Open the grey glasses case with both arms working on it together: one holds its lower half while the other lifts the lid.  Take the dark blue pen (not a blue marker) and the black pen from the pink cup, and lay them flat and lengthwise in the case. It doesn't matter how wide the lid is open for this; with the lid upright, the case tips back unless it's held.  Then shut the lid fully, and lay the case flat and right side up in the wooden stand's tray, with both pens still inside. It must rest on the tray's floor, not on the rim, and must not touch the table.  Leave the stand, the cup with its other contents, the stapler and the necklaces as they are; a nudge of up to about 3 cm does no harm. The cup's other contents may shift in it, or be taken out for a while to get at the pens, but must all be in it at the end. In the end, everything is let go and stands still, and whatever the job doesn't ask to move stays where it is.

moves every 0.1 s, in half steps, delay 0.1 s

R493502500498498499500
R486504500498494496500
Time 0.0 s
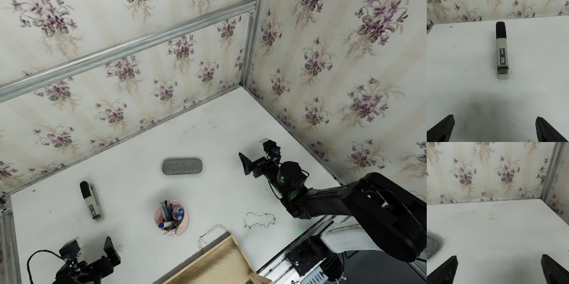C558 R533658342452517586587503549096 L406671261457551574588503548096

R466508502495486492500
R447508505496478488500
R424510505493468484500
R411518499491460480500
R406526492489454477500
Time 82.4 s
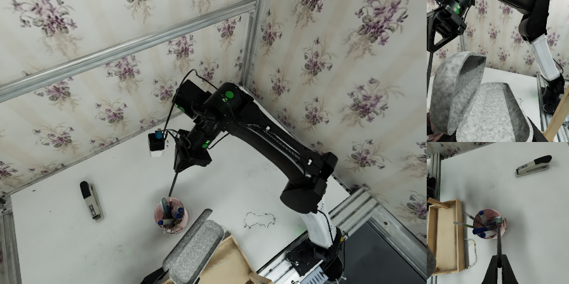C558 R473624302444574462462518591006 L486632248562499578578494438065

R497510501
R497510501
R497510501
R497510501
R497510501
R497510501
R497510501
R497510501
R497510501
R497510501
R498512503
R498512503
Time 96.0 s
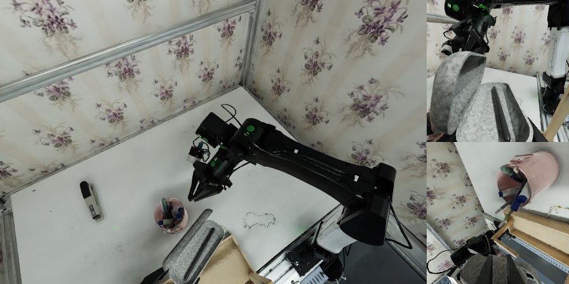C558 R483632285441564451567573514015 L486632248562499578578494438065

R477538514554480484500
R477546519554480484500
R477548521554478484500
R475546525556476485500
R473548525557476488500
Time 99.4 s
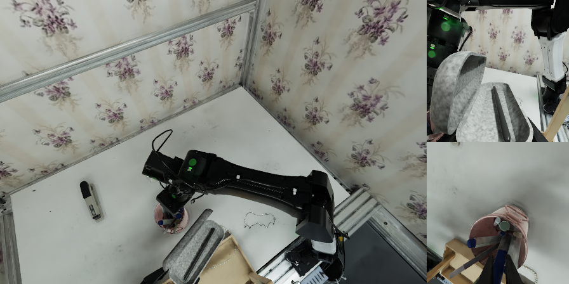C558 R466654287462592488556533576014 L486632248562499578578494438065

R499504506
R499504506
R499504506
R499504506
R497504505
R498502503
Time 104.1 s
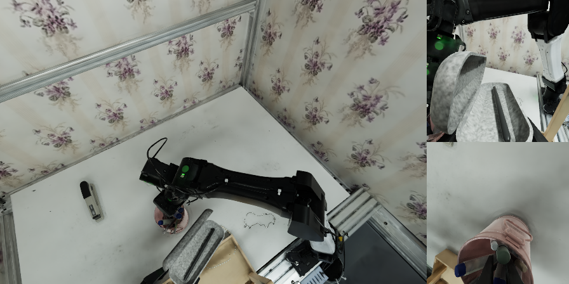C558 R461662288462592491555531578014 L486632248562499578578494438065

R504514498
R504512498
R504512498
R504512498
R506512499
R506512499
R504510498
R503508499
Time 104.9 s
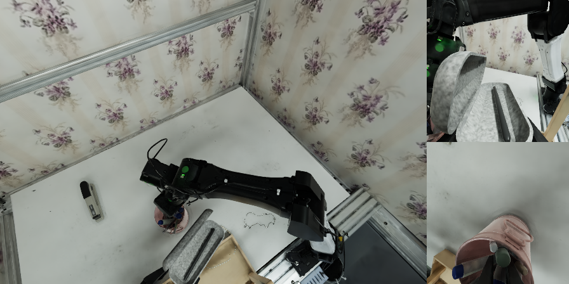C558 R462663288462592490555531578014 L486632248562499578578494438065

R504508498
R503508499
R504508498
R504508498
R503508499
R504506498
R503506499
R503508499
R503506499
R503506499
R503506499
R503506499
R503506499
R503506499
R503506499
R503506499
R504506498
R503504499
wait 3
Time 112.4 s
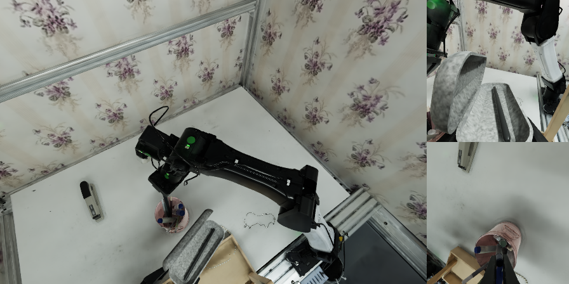C558 R460642298454589492552534579009 L486632248562499578578494438065

R514454516500498507500
R512472507
R510492499
R505498496
R506504494
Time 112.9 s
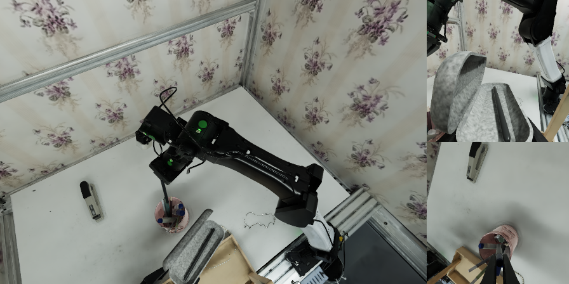C558 R461633302450586493550535579008 L486632248562499578578494438065

R502502497
hold
hold
hold
hold
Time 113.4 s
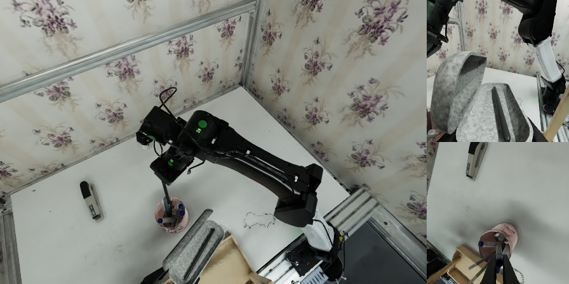C558 R462633302451587492550536579008 L486632248562499578578494438065

R498490499500500504500
R498478499500502507500
R505452496496508514500
R510424495491514523500
R522406490480524525500
R534390483472530527500
R538396477464532525500
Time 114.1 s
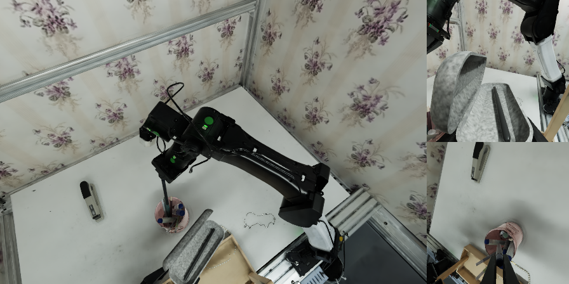C558 R463628301446584490553543573009 L486632248562499578578494438065

R538414472459530521500
R537434471453530515500
R537444471450528512500
R537444471450528509500
R539444468450528509500
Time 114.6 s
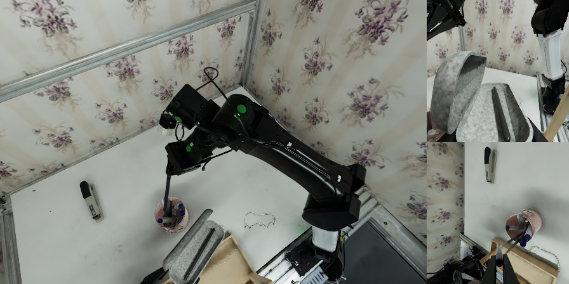C558 R471617298438576481561563548009 L486632248562499578578494438065

R544442464451526507500
R546444463449526506500
R548442464451524507500
R551448463449524506500
R553452464449522506500
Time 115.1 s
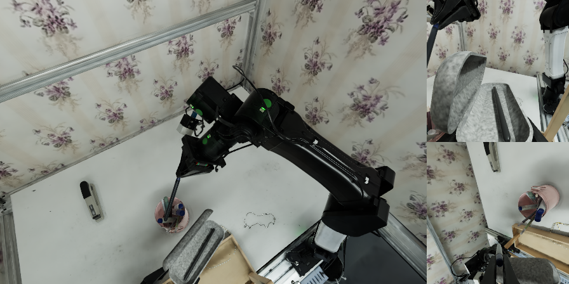C558 R479611294433568470566573517009 L486632248562499578578494438065

R554454463449522506500
R558466463449522506500
R562476461449522506500
R563490459450522502500
R560500460451520500500
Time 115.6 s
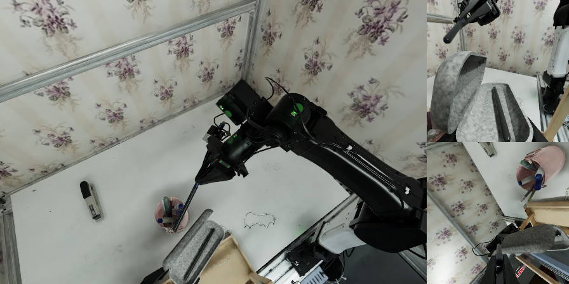C558 R491609288429558460568571482009 L486632248562499578578494438065

R557514458453520497500
R556530455453520492500
R548540452456520492500
R542544451460520492500
R529532461470516495500
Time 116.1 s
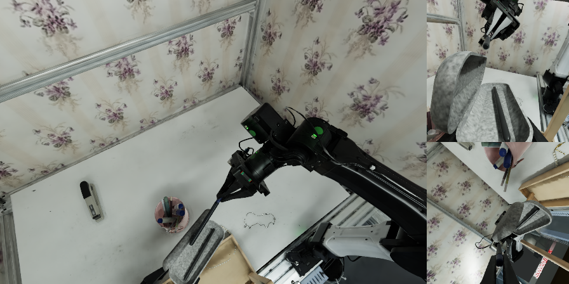C558 R503617280427551454569556453009 L486632248562499578578494438065

R506534459478512498500
R487536457484508499500
R485530463490506501500
R476524474495506504500
R472518485501506506500
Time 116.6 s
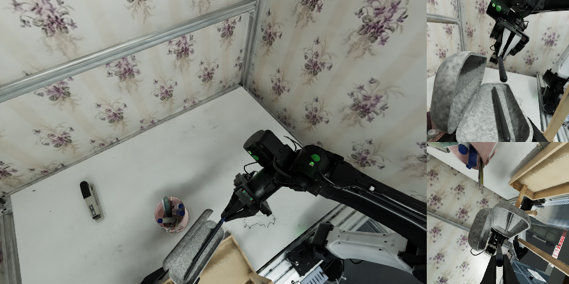C558 R504627272428548450569544442009 L486632248562499578578494438065

R477516488504506505500
R479516489504506505500
R481518493504506505500
R485514493504506505500
R487512494504504505500
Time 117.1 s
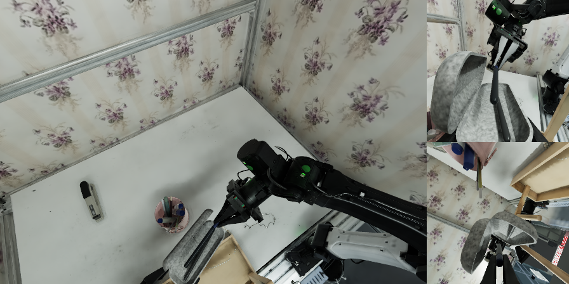C558 R500631269427547451568544441009 L486632248562499578578494438065

R489510495504504505500
R490512494505504503500
R491516492
R490518494
R491516495
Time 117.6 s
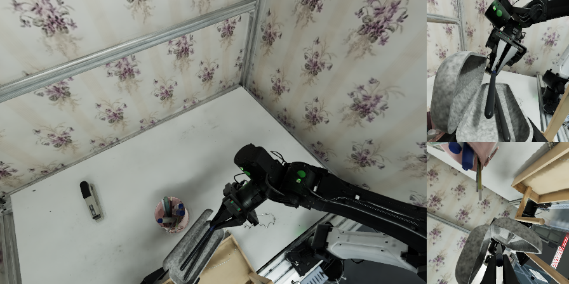C558 R498633268426547451567545442009 L486632248562499578578494438065

R492514497
R494512499
R497512498
R498512499
R501512498
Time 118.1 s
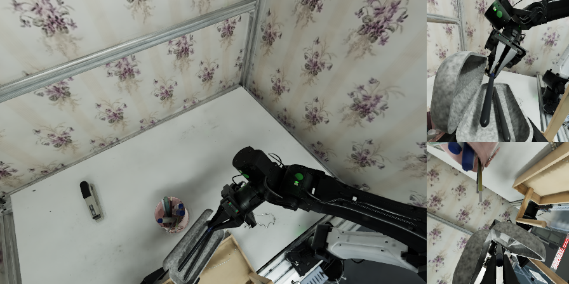C558 R497633268426546452567546442009 L486632248562499578578494438065

R501510498
R501510498
R501510498
R501510498
R501510498
R501506498
hold
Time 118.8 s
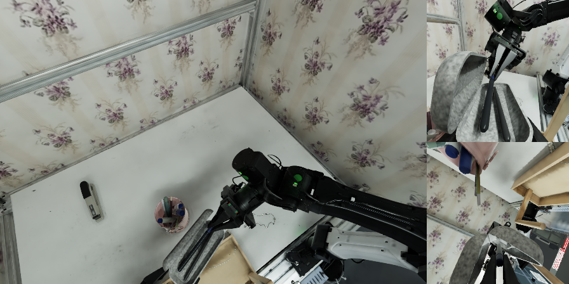C558 R497635267426547452567546441009 L486632248562499578578494438065

R500496500
R501496498
R501496498
R503494499
R503494499
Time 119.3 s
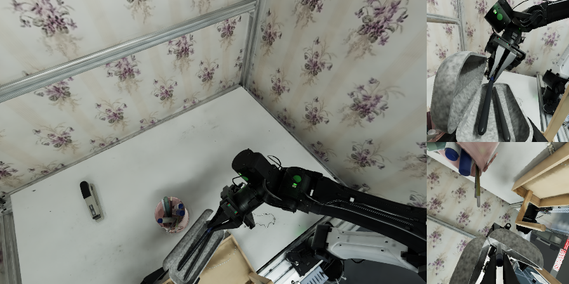C558 R496635268426547453566546441009 L486632248562499578578494438065

R503494499
R503494499
R503494499
R503494499
R503494499
R503496499
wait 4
R501500498500500500514
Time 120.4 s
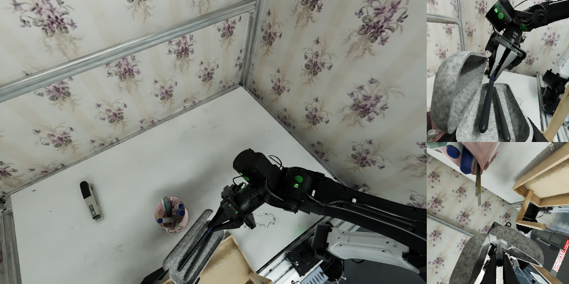C558 R497635267425547453566546441009 L486632248562499578578494438065

R501500498500500500511
R500500500500500500506
hold
hold
hold
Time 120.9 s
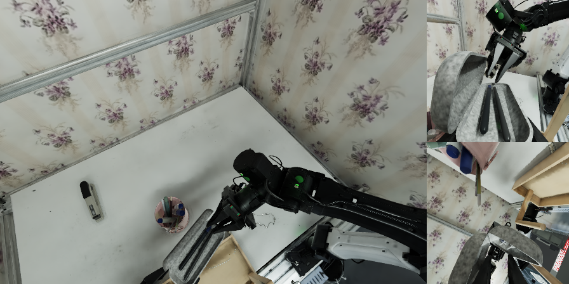C558 R497635267425547453566547441019 L486632248562499578578494438065

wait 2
R501500503
R504500505
R510498514503496502500
R518498520507494504500
R527496528514486508500
R532490529519480512500
R530486528524472517500
R529484522530466521500
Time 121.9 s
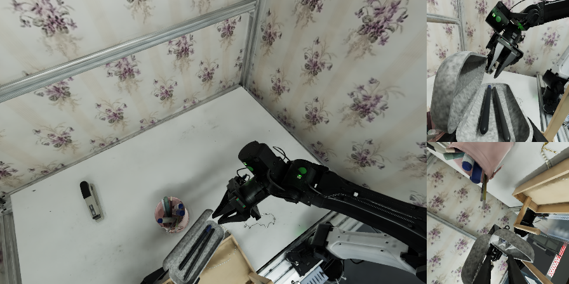C558 R501635274425548455566553447019 L486632248562499578578494438065

R526488516531462522500
R524488510533460523500
R523486509534460525500
R521484511535460527500
R517482511534460528500
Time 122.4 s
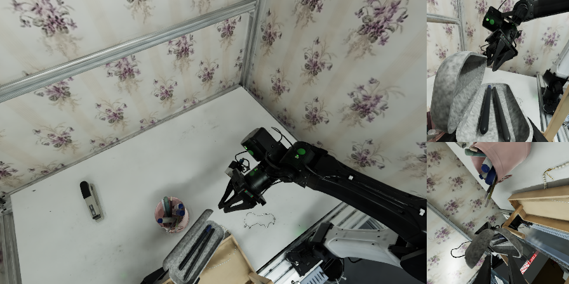C558 R504634280427550453566570473019 L486632248562499578578494438065

R513480510534460528500
R504480509534460528500
R499478509532460529500
R494478510532460529500
R491480511532460529500
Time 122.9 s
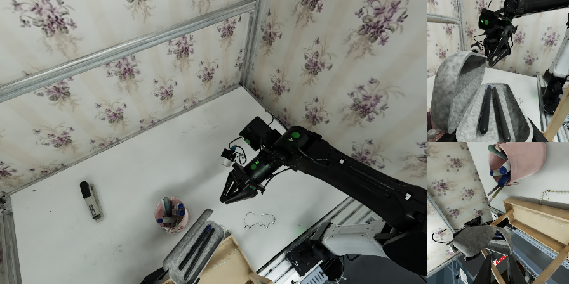C558 R505632284431551449556582506019 L486632248562499578578494438065

R486480510530462531500
R485482509529462530500
R483482508529462530507
R480482509529462530507
R479482508529462530511
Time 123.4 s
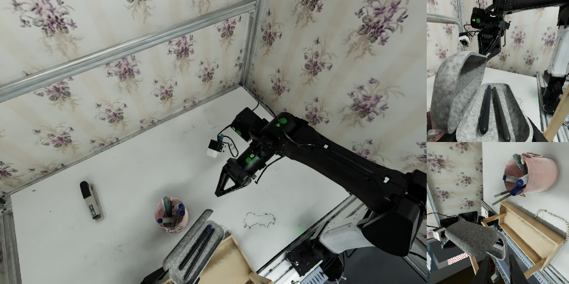C558 R501630288434552446537585536024 L486632248562499578578494438065

R479484508527462528508
R480486506527462528511
R480488502527462528508
R478488498527462528511
R478488498527462528508
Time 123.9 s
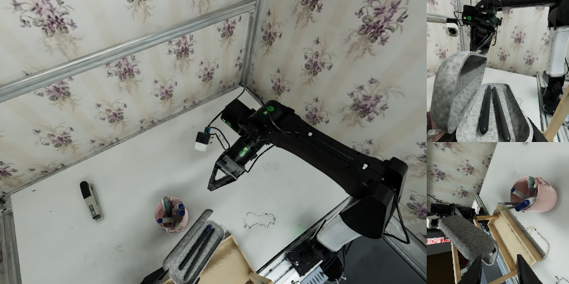C558 R495627292436552444511579560041 L486632248562499578578494438065

R476488497527462528511
R477490495525464527507
R479490492527466528511
R477492491527466528508
R477490491527466528511
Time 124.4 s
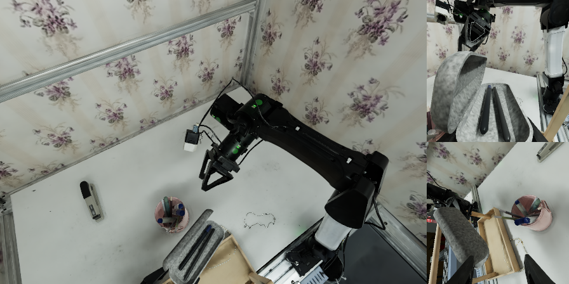C558 R490624293438552441483564575059 L486632248562499578578494438065

R475492491527466528508
R477494488525468527511
R476494485525468527508
R477494484527468528511
R476494483527466528507
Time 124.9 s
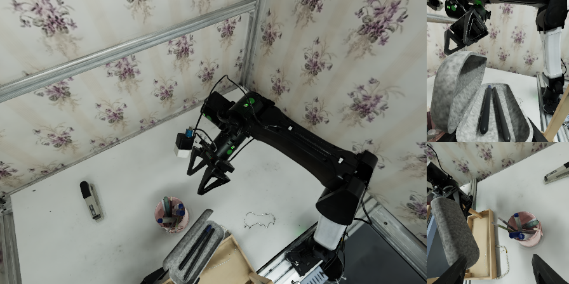C558 R485622292439552440456541580077 L486632248562499578578494438065

R474494481527466528511
R472494480526466530508
R473496476524466529500
R473496472524466526500
R468494461520468522500
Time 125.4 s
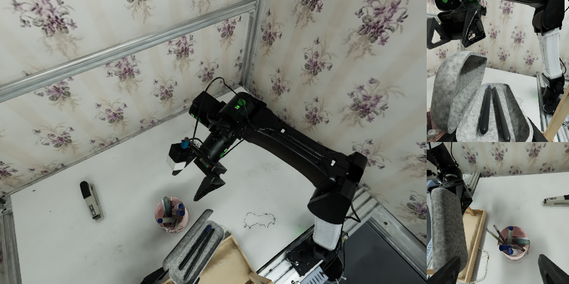C558 R479619288440552438434513574089 L486632248562499578578494438065

R467496454513474513500
R477502457506480506500
R484512462499486497500
R488520469495490492500
R491522473495492490500
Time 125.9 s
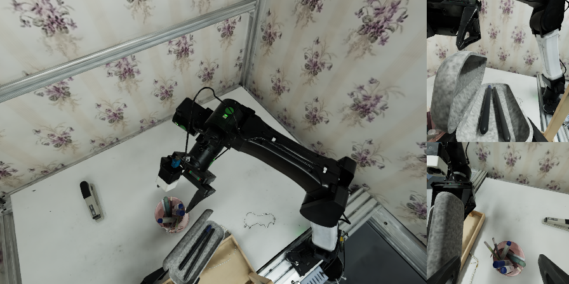C558 R474617280444552435423498564089 L486632248562499578578494438065

R494520480495494490500
R494518482495496490500
R495520485495496492500
R495522485494496491500
R495526485495498490500
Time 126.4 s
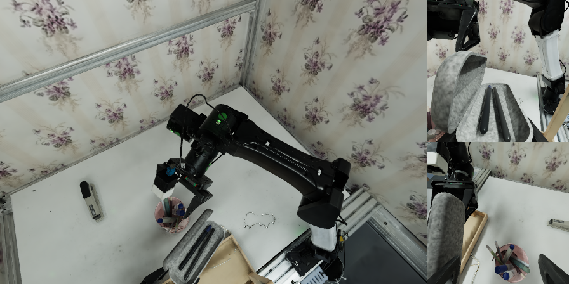C558 R472619277447553433421499562089 L486632248562499578578494438065

R497528486493498489500
R496530488493500489500
R498524492492500490500
R500520493492500490500
R501512494494500491500
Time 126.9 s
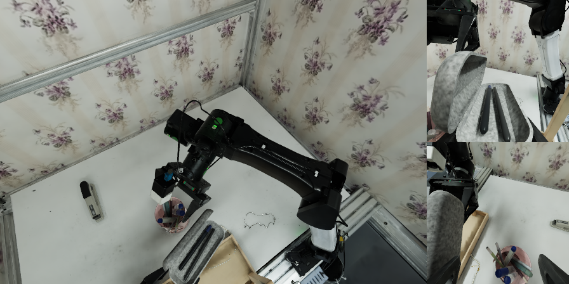C558 R472622276449553433420500561089 L486632248562499578578494438065

R501512494494500491500
R501512494494500491500
R501512494494500491500
R501512494494500491500
R501510494494500491500
R501510494494500491500
R502510497493500493500
R502506497494500494500
R502504497494500494500
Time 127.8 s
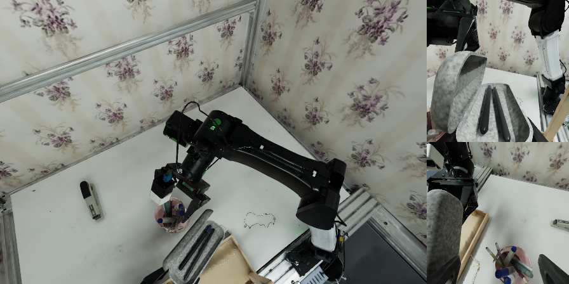C558 R471622276449554433420501560089 L486632248562499578578494438065

R502504497494500494500
R502504497494500494500
R502502497495500497500
R502502497495500497500
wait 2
R503504492
R505504489
R514504481
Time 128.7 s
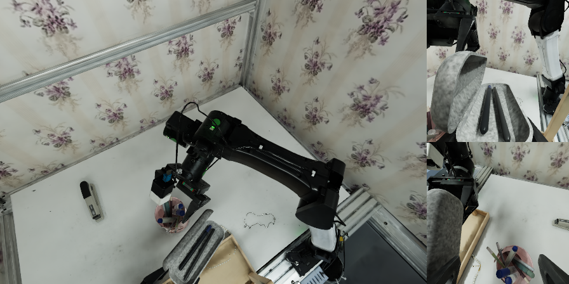C558 R471623275450554432420503561089 L486632248562499578578494438065

R526496474
R534484467
R540470466501500510500
R536470468503500511500
R528478473501500510500
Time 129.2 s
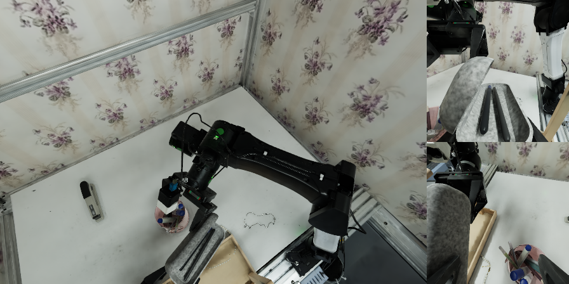C558 R476627271452554431421507560089 L486632248562499578578494438065

R522488476500500507500
R519494477
R517498476501500506500
R516498477500500507500
R513500480502500508500
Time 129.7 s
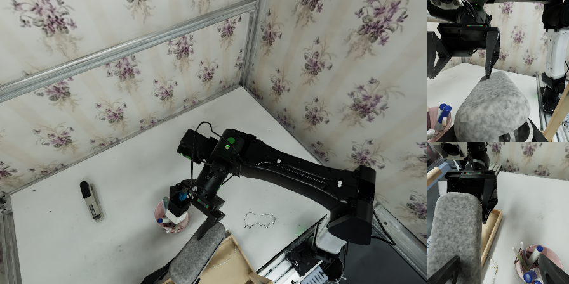C558 R481628266452554431421508560089 L486632248562499578578494438065

R511502483502500508500
R507500485502500508500
R506502487503500507500
R506500487503500507500 L500494500
R505500489 L500492500
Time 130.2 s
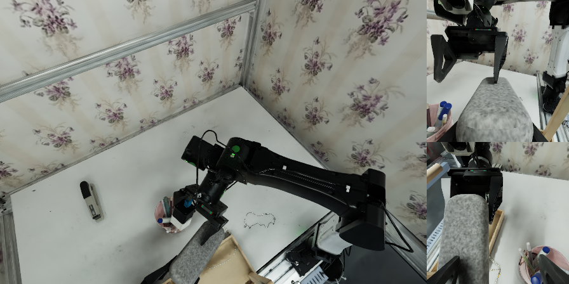C558 R482631264451553431421506561089 L485633248562501579578493438065

R505498489 L500490500
R504498490 L500488500506502499490
R505498491 L500488500506502499490
R505496491 L501486498507502500490
R506492494 L502484497507502500490
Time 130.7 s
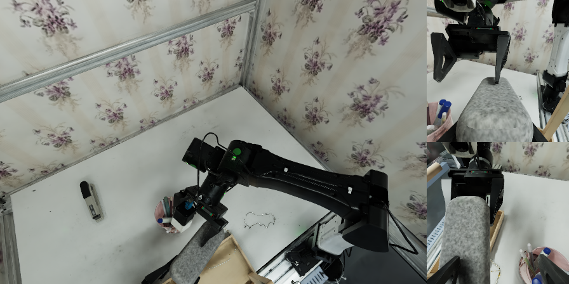C558 R482631264450553431421506561089 L486634249562502579578492438065

R508486495 L502484497507502500490
R515480491507498493500 L502484497507502500490
R521472485512496484500 L502484497507502500490
R528474477519494477500 L502486497507502500490
R532490475522494471500 L502492497
R535512477520494468500
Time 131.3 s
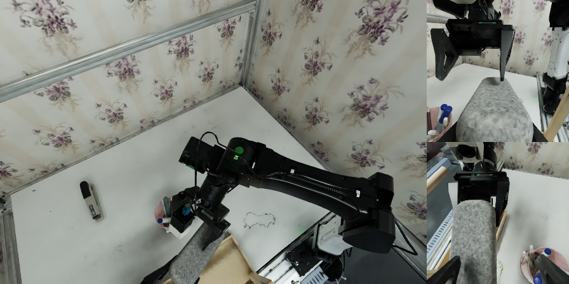C558 R484627261454559433420506560089 L486632248562498578578494438065

R530518490514496473500 L501504498
R525514497514498478500 L501506498
R523508498513498482500 L500508500
R520504494515496483500 L500508500
R521504489514496485500 L500508500
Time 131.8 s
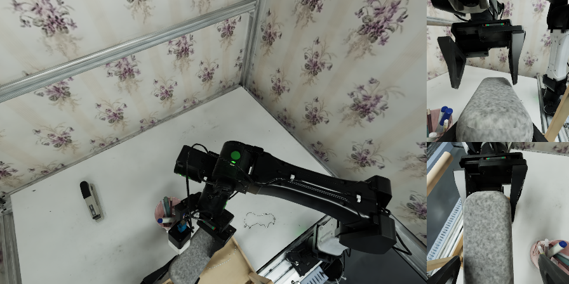C558 R488629258465570438420513559089 L486631248562497578578495438065

R518504494511498486500 L500510500
R518506497510498487500 L500510500
R514502500510500487500 L500510500
R512502500508500491500 L500510500
R509500501506500494500 L500510500
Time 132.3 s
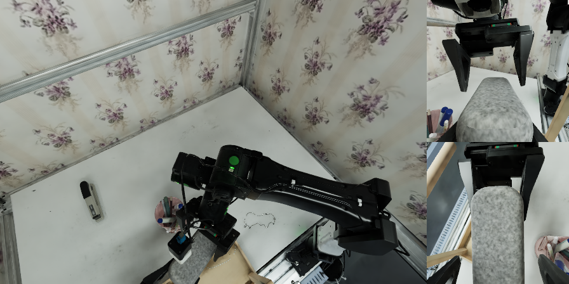C558 R490630256472576441419515557089 L486631248562497578578496438065

R506500501 L500510500
R503498502 L500510500
R503498502 L502510501
R503496502 L502508501
R503496502 L502508501
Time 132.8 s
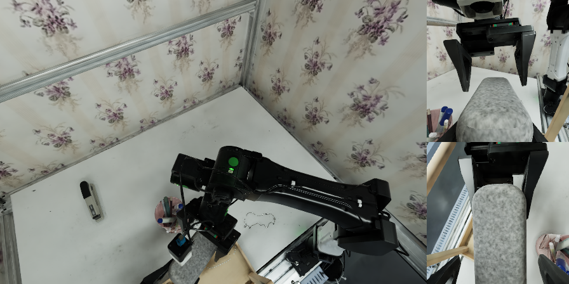C558 R491630256473577442420515557089 L485631248562497578578495438065

R503496502 L502506501
R502496501 L502506501
R502496501 L502506501
L502506501
L500506500
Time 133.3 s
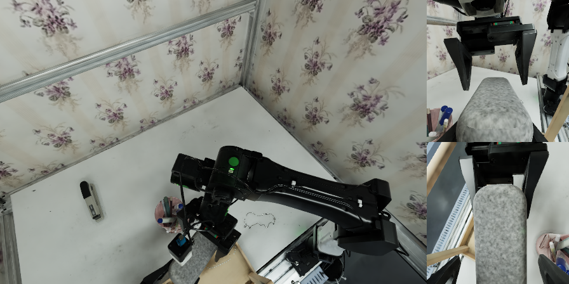C558 R491630256473577443420515558089 L485631248562498578578495438065

L500506500
L500504500
L500504500
L500504500
hold
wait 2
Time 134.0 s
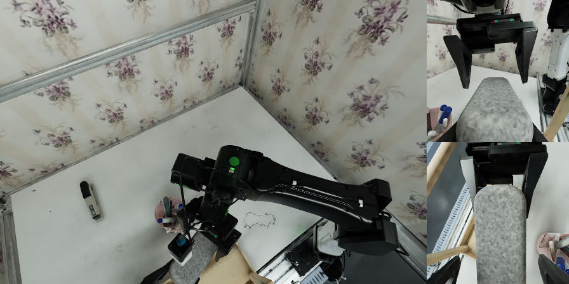C558 R491630256474578443420515558089 L486632248562498578578494438065

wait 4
R500502500
R499504497
R499508497497500501500
R499512494
R499520494
R497524493496500502500
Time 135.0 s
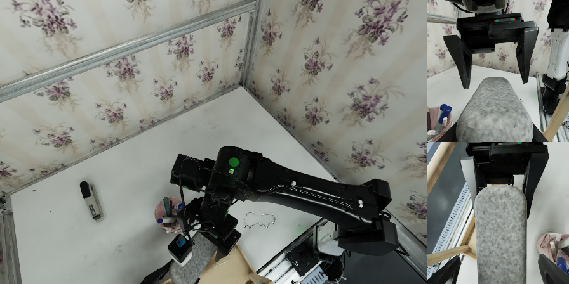C558 R491630256474578443420516558089 L486632248562499578578494438065

R497516493
R497510493499500506500
R496508491497500508500
R499506490499500506500
R500504493497500508500
